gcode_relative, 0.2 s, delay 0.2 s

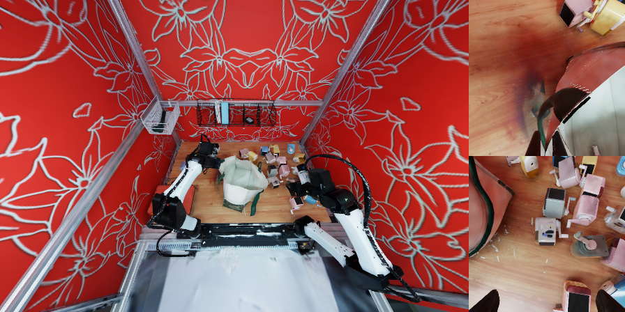R 181 -249 249, 64 17 -75, 26 -97 1, 84. L 354 181 198, 51 -29 -81, -32 -94 14, 10. Camera -149 80 879, 64 -1 -77, -1 -100 1

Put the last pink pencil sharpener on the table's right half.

T1 G91 G1 X9.6 Y46.9 Z14.8 A-0.8 B2.1 C8.2 S84.4
T2 G91 G1 X0.0 Y0.0 Z0.0 A0.0 B0.0 C0.0 S0.0
